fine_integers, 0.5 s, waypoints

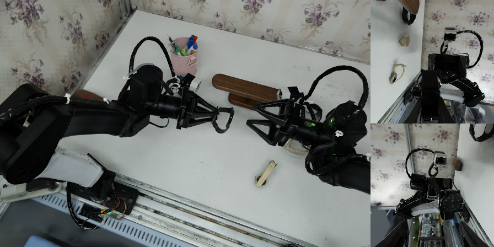R 258 -33 192, 2 100 -1, -2 -1 -100, 67. L 246 65 167, 22 -96 -14, 10 -12 99, 20. Camera -100 14 714, 47 17 -87, 33 -94 -1
25807,-3276,19247,-15760,277,8,6748,24619,6463,16691,16924,2558,1173,2048

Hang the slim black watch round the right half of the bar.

25790,-3276,19266,-15755,266,15,6786,24480,5675,19236,15723,1863,1548,1636
